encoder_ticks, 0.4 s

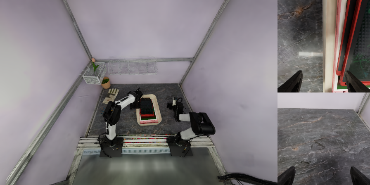R joints -3 89 20 43 0 -2, 378 -323 79, 90 -5 -43, -4 -100 4, 92. L joints -35 110 85 -60 -1 -39, 312 87 77, 5 -5 -100, 6 -100 5, 69. Camera -110 62 879, 63 -1 -78, -1 -100 0
2016,3055,2281,2538,2050,2025,92,1647,3302,3016,1368,2036,1606,69

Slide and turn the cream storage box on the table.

2016,3055,2281,2538,2050,2025,92,1647,3304,3016,1371,2036,1609,66
